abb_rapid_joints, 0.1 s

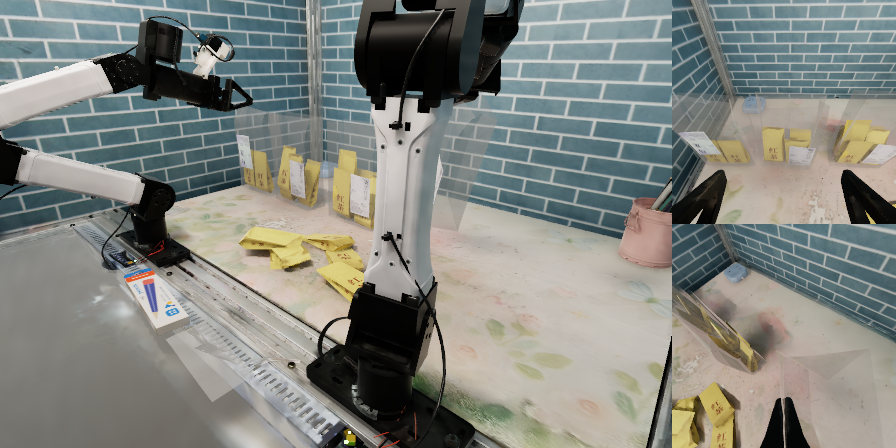R joints 12 92 95 -45 -27 -14, 409 -138 306, 55 58 -60, 65 -75 -12, 2. L joints -3 26 41 -31 -3 -1, 235 301 292, 96 1 -27, 1 -100 0, 88. Camera -292 -502 377, 67 63 -39, 68 -73 0
T_ROB_R: MoveAbsJ [12.4,91.5,94.8,-44.8,-26.6,-13.5], vmax, fine, tool0;
T_ROB_R: g_MoveTo 1.5;
T_ROB_L: MoveAbsJ [-2.6,26.2,41.4,-30.8,-3.2,-1.2], vmax, fine, tool0;
T_ROB_L: g_MoveTo 88.5;

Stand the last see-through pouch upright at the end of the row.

T_ROB_R: MoveAbsJ [14.0,97.1,107.4,-58.9,-29.1,-28.1], vmax, fine, tool0;
T_ROB_R: g_MoveTo 0.0;
T_ROB_L: g_MoveTo 88.6;
